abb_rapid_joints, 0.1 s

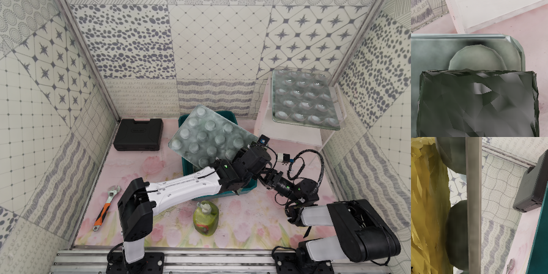R joints 9 82 11 82 -47 77, 282 -138 206, 56 82 12, 35 -10 -93, 4. L joints -64 105 93 -24 -31 -9, 307 -122 253, 76 -40 -52, -54 -83 -16, 51. Camera -119 55 884, 64 0 -77, 0 -100 0
T_ROB_R: MoveAbsJ [9.0,82.2,10.8,82.2,-47.1,77.3], vmax, fine, tool0;
T_ROB_R: g_MoveTo 3.5;
T_ROB_L: MoveAbsJ [-64.5,105.5,93.1,-23.9,-31.4,-9.1], vmax, fine, tool0;
T_ROB_L: g_MoveTo 51.0;

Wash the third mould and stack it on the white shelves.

T_ROB_R: MoveAbsJ [9.0,82.3,10.7,85.2,-47.2,76.3], vmax, fine, tool0;
T_ROB_R: g_MoveTo 0.0;
T_ROB_L: MoveAbsJ [-62.0,112.2,104.5,-27.5,-30.9,-7.6], vmax, fine, tool0;
T_ROB_L: g_MoveTo 46.6;
